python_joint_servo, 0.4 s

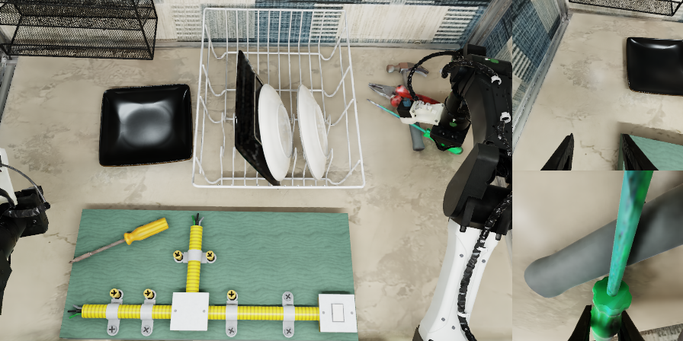R joints -15 147 134 -75 10 -75, 473 -462 20, -5 -17 -98, 87 -50 4, 24. L joints 13 53 39 -26 3 1, 296 364 175, 74 13 -66, 17 -99 1, 43. Camera 14 -6 881, 42 -3 -91, -3 -100 2
right.servo_j([-0.256, 2.565, 2.330, -1.314, 0.170, -1.309])
right.gripper.move(0.024)
left.servo_j([0.222, 0.934, 0.684, -0.450, 0.049, 0.025])
left.gripper.move(0.043)

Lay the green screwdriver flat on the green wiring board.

right.servo_j([-0.252, 2.569, 2.464, -1.445, 0.170, -1.309])
right.gripper.move(0.000)
left.gripper.move(0.044)
